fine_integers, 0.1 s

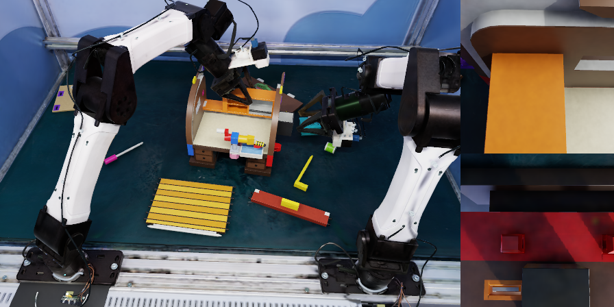R 344 -190 118, 15 84 -52, -99 16 -1, 52. L 394 -52 156, -10 -68 -73, -99 14 0, 50. Camera -296 -34 686, 67 3 -74, 4 -100 0
34353,-18952,11828,-14485,16975,7998,5229,39377,-5177,15552,16386,-18798,6489,5046

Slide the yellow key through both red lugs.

32901,-21802,13669,-15186,16057,7638,5314,39518,-4772,16024,16362,-18792,6558,5072
